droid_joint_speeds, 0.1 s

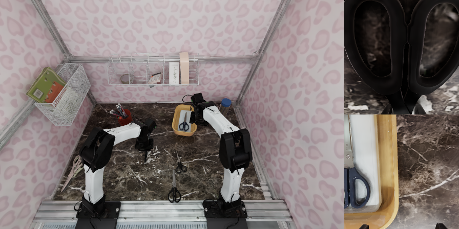R joints 15 111 94 -53 9 27, 443 -216 140, 37 -7 -93, -22 -97 -1, 56. L joints -30 118 80 -52 1 -32, 317 109 14, -3 -1 -100, 2 -100 1, 18. Camera -113 -59 885, 64 1 -77, 0 -100 -1

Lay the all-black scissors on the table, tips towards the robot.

[0.00, 0.00, 0.00, 0.00, 0.00, 0.00, 0.36, 0.02, 0.03, 0.03, -0.04, 0.02, 0.01, 0.37]
